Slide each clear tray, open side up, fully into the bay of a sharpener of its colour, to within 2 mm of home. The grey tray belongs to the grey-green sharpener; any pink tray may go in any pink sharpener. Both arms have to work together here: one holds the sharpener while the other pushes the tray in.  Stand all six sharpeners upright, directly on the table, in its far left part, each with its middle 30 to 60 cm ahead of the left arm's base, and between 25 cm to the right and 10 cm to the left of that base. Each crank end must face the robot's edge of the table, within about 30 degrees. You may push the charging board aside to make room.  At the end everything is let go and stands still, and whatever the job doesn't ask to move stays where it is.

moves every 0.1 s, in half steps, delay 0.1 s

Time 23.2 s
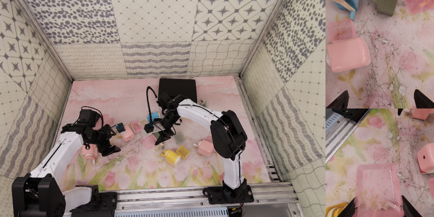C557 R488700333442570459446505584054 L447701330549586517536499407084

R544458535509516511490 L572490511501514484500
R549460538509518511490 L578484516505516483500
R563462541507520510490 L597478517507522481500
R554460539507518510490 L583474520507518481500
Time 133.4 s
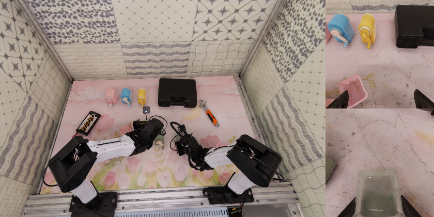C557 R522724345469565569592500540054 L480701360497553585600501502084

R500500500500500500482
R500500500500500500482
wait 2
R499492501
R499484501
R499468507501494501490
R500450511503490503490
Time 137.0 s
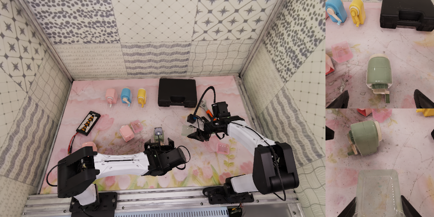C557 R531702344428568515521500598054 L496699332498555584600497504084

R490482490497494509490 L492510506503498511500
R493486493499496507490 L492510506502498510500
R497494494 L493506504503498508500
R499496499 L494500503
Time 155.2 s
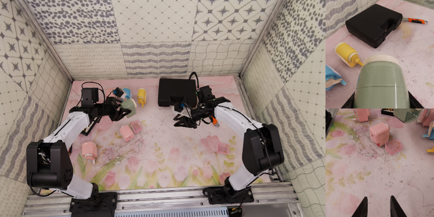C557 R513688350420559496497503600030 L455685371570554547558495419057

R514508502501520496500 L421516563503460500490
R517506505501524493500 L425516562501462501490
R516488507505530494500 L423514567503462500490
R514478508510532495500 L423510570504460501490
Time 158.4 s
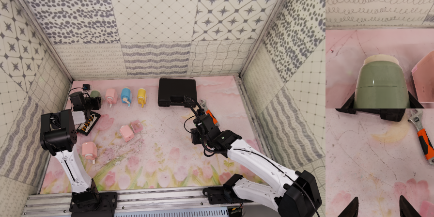C557 R540696342488581558598502518053 L399716407503552586600497499057

R547480500501564499500 L500528508499500504527
R548480499501564499500 L496528507497500503520
R547480497501562499500 L496528507
R551480496501562499500 L486518503500494503500
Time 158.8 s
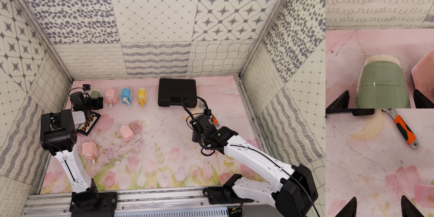C557 R546696341505583555599501489058 L399716407503551586600497499082

R554480498504564498500 L476506499500490503500
R555482497504564498507 L475472504503490503500
R554482496501562499507 L480442509506492503500
R541480497504546498500 L480442509506492503500
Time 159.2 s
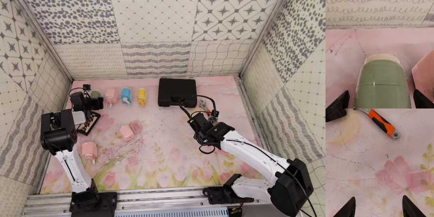C557 R553697339521586547591501459063 L399717407503552585600497499082

R535480498506540497500 L493416504504492504500
R532482498506538497500 L508404497500492503500
R534482499503540497500 L518406490496492502500
R534482499503540497500 L530426471486488500500
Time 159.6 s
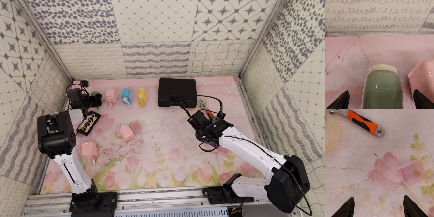C557 R557697338528587540581501442064 L399707407501552586600498500082

R534482496501540499500 L542456449474482498500
R531484493501538499500 L542486435467478497500
R531486493500540500507 L542494427465474497500
R531486491500542500507 L540496422462470497500
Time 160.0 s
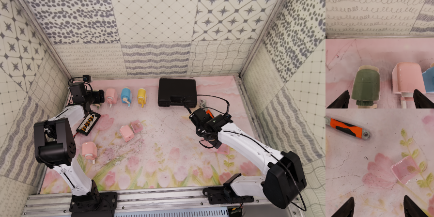C557 R560697337534588533569501427066 L407696402499558582600497503082

R529486492501538501500 L535498425463468498500
R528486491501538501500 L536500421462468497500
R529488489499538501500 L533498421465466497500
R527488492499536501500 L529496426467468497500
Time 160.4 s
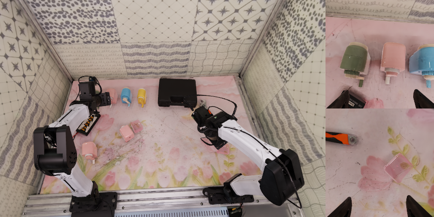C557 R564698336537590525553502415071 L417696392494571570599496513082

R528488491499538501500 L532494423467466497500
R528488488499538501500 L533494421467466497500
R527488489499536501500 L530494424469468495500
R528488488499536501507 L533494418469468495500
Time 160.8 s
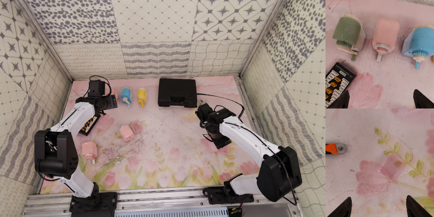C557 R568698335538591516536502407071 L425696382490582557597495523082

R528488488499536501507 L533494416467466494500
R527488489500536500500 L533494418469468495500
R528488488499536499500 L537498417466468493500
R528488488499538501500 L538504415463468493500
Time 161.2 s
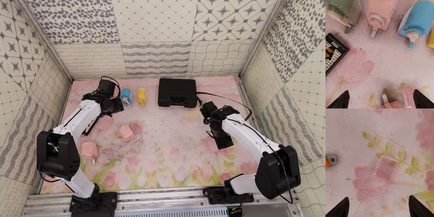C557 R572699334537592509518502402078 L434696372490590543594494534082

R526488486499534501500 L534508423464472494500
R526488486499534501500 L539512418463472493500
R525488485497534500500 L543516414462472491500
R524488487497532500500 L539518418462474491500
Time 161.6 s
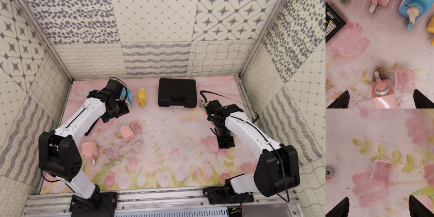C557 R575699333535594502500502400078 L442694363492595531589493545082

R522488488499530499506 L536516424463474493500
R519488488499526499506 L528514433467476494500
R518486490499522499500 L524512440470480497500
R515486490497518497500 L515512449476484499500
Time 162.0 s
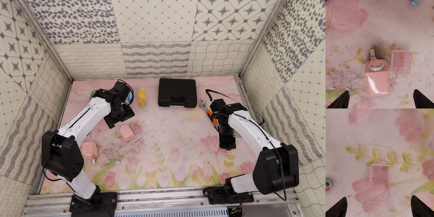C557 R578699332533594497486502401083 L449694355497598520585492553082

R511492491497510497500 L505520466480488503500
R508498491496504496500 L495526476483492506500
R507500493496500496500 L491532483485496508500
R507504493497500494500 L490534485486498509500
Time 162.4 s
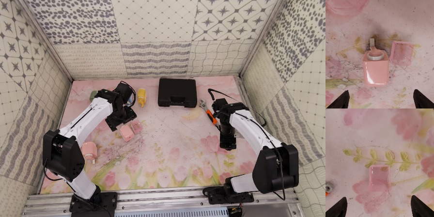C557 R579700331531595495480502402083 L452695351500599514582492557082

R507508493496500493500 L488538486486498509500
R508510491496498493500 L485540486488498510500
R507508493496498493500 L487538488488498510500
R508504494497498494500 L487532488488498510500
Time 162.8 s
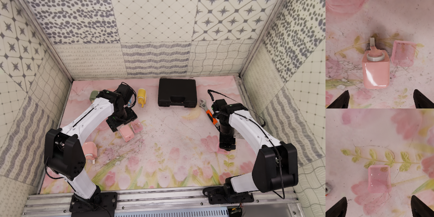C557 R578701331531595495480501402083 L453697351500599512582493558082

R508500494497498494500 L487526488489498509500
R508498494497498494500 L485522486489498509500
R508496491497498494500 L485520486490498510500
R508496491496498493500 L485520486490498510500
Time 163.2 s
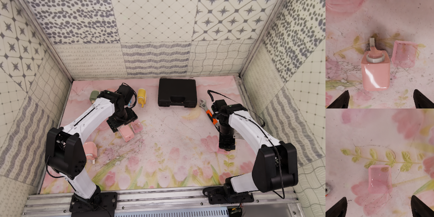C557 R578702331531595495480502402083 L453698351499599511582494558082

R508496491496498493500 L485520486490498510500
R508496491496498493500 L485518486490498510500
R508496491496498493500 L487514488492498509500
R508496491497500494500 L488506492495498506500
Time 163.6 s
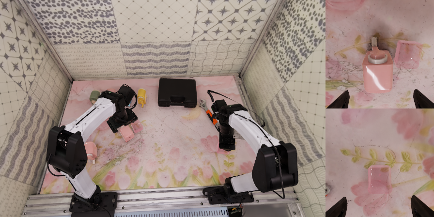C557 R579702331532595495480501402083 L452700350498600508581497558082

R507496496 L491502495
R506498497 L496500496
hold
hold
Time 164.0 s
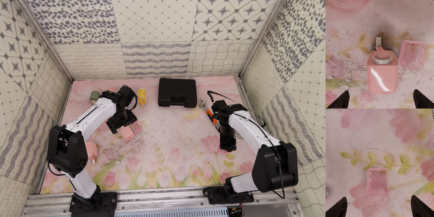C557 R580702330534594494480501402083 L451701349495600506581500558082

hold
hold
R497530503 L503520500501502499505
R494560503500498500500 L503540500501500499505
R493558507 L504536504
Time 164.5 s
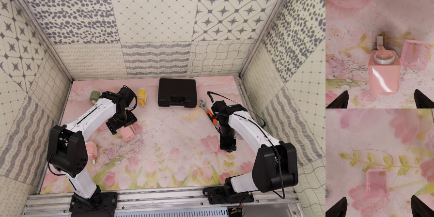C557 R580704329534594492480499402083 L451703348495600505581502558085

R492564517506498503500 L509536514506500497500
R488568527511498502500 L512540519508500497500
R489558523510498504500 L510536515507500498500
R489556526509498503500 L510536515507500498500
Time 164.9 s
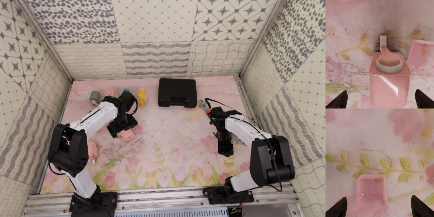C557 R580714328535593489480496402083 L450709347494600503581503558087

R488552530513498504500 L512530519508500497500
R491552524510498504500 L512530517508500497500
R491546522509498503500 L510528515506500497500
R492530523510500504500 L512518514506502497500
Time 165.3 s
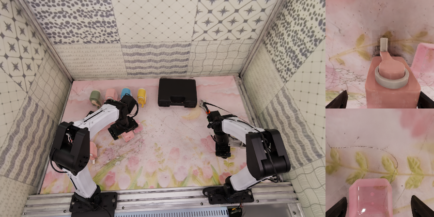C557 R580721328535593490480497402083 L450714347494600504581503559087

R495518520509500503500 L510510515506502497500
R496510516507500504500 L510504512506502497482
R496506513 L510504510506502497482
R496506510 L509504508504502498460
